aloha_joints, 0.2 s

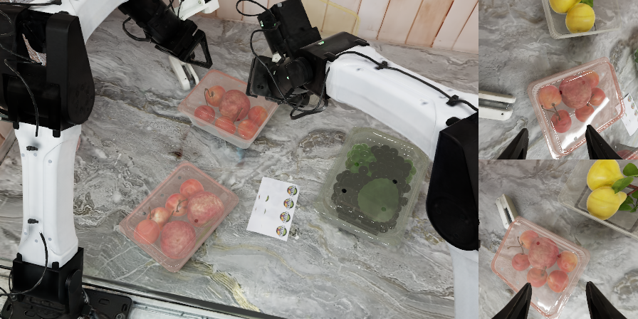R joints 42 122 104 -34 5 35, 428 51 134, 50 32 -80, 15 -95 -28, 58. L joints -2 128 117 -67 31 27, 478 200 133, 16 -51 -84, -58 -74 34, 57. Camera -111 6 720, 53 10 -84, 19 -98 1
[-0.036, 2.243, 2.045, -1.162, 0.535, 0.478, 0.61, 0.732, 2.138, 1.808, -0.599, 0.094, 0.614, 0.63]

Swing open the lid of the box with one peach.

[-0.040, 2.234, 2.009, -1.126, 0.538, 0.477, 0.60, 0.736, 2.142, 1.783, -0.568, 0.099, 0.625, 0.63]
